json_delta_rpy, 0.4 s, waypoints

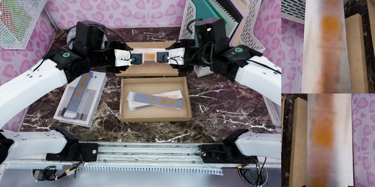R 301 -73 243, 56 61 -57, 71 0 70, 36. L 298 67 245, 55 -62 -56, -70 2 -71, 42. Camera -119 1 713, 49 5 -87, 2 -100 -4

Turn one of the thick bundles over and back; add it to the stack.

{"right": {"position": {"x": -38.8, "y": 1.9, "z": -80.5}, "rotation": {"roll": 2.4, "pitch": 34.1, "yaw": 1.0}, "grip": 0.28}, "left": {"position": {"x": -40.7, "y": 1.3, "z": -80.4}, "rotation": {"roll": -1.6, "pitch": 35.4, "yaw": -1.1}, "grip": 0.28}}
